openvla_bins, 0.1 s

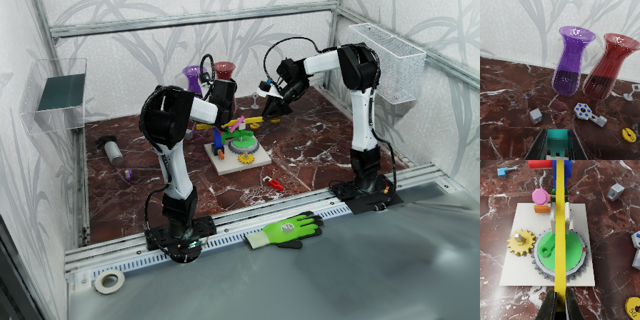R 91 -158 1437, -72 67 18, -35 -57 74, 10. L -116 -194 1356, -36 -30 89, 90 -35 25, 19. Camera 861, 0 -80 -60

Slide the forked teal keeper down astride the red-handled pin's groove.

128 128 128 128 128 128 0 131 129 127 129 127 132 0
